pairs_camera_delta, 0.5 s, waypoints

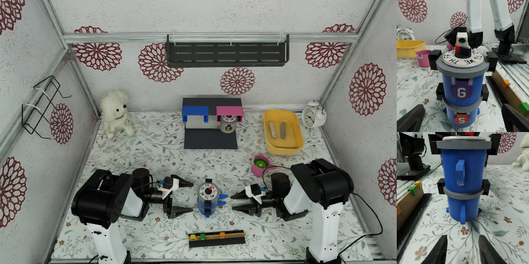R 138 267 891, -99 12 10, -3 -77 64, 41. L -32 233 847, 100 6 6, -1 76 -64, 90. Camera 897, 0 -64 -77

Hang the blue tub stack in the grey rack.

R: rotation rx=+0.3 ry=+0.0 rz=+0.0 grip=+1 | L: position x=+40 y=-10 z=+3 rotation rx=+1.8 ry=+0.7 rz=+0.2 grip=+1
